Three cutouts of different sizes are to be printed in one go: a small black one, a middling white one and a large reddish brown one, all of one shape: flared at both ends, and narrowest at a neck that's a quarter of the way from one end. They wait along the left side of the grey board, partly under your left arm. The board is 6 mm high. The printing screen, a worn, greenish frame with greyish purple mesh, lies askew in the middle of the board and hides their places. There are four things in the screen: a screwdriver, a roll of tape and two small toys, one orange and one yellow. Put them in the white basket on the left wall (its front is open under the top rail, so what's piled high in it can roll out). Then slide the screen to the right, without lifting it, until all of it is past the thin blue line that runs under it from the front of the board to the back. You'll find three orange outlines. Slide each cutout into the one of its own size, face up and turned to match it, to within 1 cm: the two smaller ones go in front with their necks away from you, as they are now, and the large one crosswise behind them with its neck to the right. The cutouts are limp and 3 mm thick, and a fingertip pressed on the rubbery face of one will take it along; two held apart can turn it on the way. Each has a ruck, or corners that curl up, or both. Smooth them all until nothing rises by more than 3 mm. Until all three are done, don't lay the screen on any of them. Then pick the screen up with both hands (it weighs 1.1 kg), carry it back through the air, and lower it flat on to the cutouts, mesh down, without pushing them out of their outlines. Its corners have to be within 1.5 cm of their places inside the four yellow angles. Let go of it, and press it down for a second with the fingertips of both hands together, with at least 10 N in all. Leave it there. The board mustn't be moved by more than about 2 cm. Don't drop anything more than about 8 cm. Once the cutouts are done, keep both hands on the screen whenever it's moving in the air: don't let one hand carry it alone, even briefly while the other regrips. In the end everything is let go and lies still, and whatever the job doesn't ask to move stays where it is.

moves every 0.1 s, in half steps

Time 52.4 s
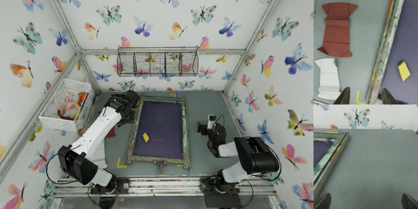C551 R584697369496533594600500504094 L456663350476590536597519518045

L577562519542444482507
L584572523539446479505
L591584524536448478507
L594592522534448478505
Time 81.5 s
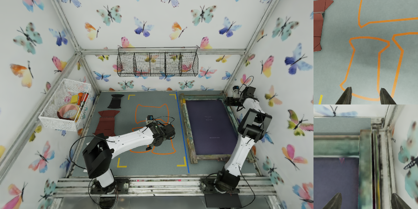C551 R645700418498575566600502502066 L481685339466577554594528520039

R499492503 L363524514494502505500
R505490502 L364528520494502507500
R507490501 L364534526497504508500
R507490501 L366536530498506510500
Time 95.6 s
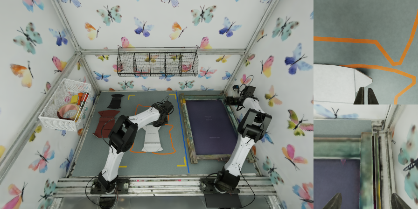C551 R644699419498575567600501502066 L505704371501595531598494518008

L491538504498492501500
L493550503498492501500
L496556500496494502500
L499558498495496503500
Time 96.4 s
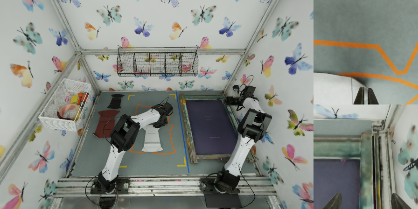C551 R644699419498575567600501502066 L505710372501595532598492520008

L496546486495498503500
L497546484495498503500
L498542486495498503500
L499536487495498504500
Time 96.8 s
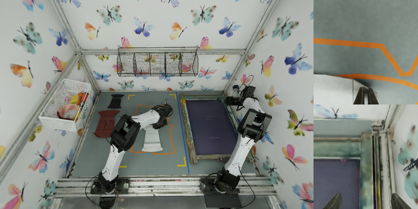C551 R644699419498575567600501502066 L505712372501595532597492521008

L499532489
L498532490495498504500
L498532490495498503500
L498532490495498503500
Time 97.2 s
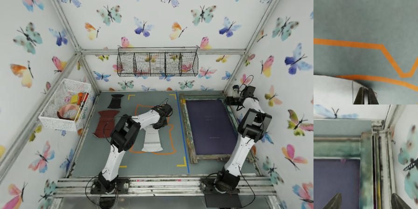C551 R644699419498575567600501502066 L505713372501595532597492522008

L497530488495500503500
L498522490
L498512492
L498512492
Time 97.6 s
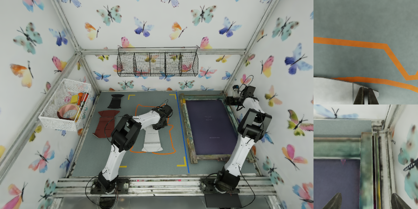C551 R644699419498575567600501502066 L505714372500595532597493522008

L498512492
L498510492
L498510492
L498510492
L498510492
L498510492
L498510492
L498510492
L503492496
L505474502
L505452502
L508428503
L506414504
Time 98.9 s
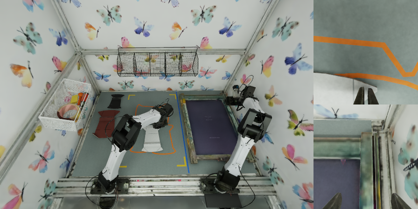C551 R644699419498575567600501502066 L505711372498596529597495522008

L504410505
L498402486504510498500
L491390471505520497500
L486390451509536496500
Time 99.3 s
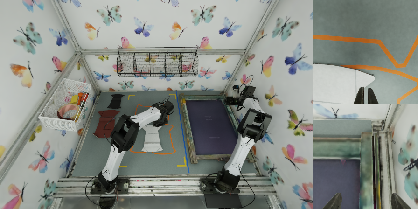C551 R644699419498575567600501502066 L504705370498596528598497518008

L484394437512548497500
L482416429514558496508
L487436431515564495508
L490452432517568494510
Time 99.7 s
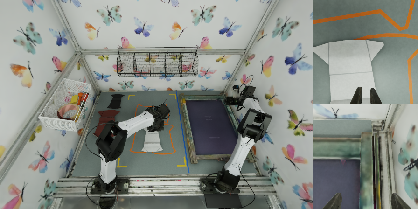C551 R644699419498575567600501502066 L498698355503596528600499493015

L494456435520570491506
L498462435521572488509
L501466436523574487506
L502482439523574487508
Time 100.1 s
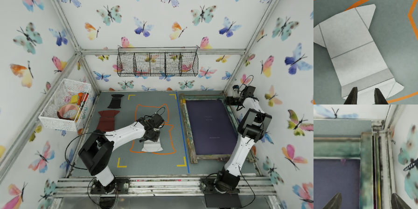C551 R644699419498575567600501502066 L493700341512595527592499462026

L505496440523574487506
L510502456520562486505
L517500474520550486500
L527488501519532484500
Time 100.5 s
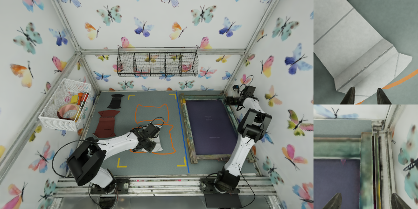C551 R644699419498575567600501502066 L489707331518595525579501438031

L530482512518520483500
L531480519516512483500
L528484518513510485500
L526492517511508486500
